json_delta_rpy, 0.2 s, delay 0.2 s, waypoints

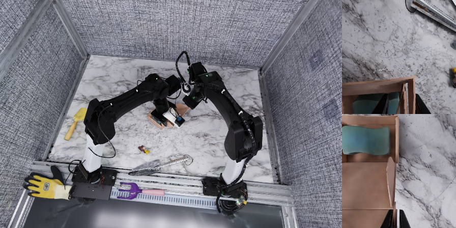R 355 -106 152, 15 23 -96, 82 -57 -1, 8. L 257 -13 130, -22 -24 -95, -78 62 3, 31. Camera -106 -50 915, 46 3 -89, 9 -100 2

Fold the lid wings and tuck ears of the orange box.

{"right": {"position": {"x": 0.1, "y": 0.1, "z": 0.1}, "rotation": {"roll": 0.4, "pitch": -0.4, "yaw": 0.4}, "grip": 0.00}, "left": {"position": {"x": 5.2, "y": 7.2, "z": -20.8}, "rotation": {"roll": 2.0, "pitch": 1.6, "yaw": -0.1}, "grip": 0.34}}
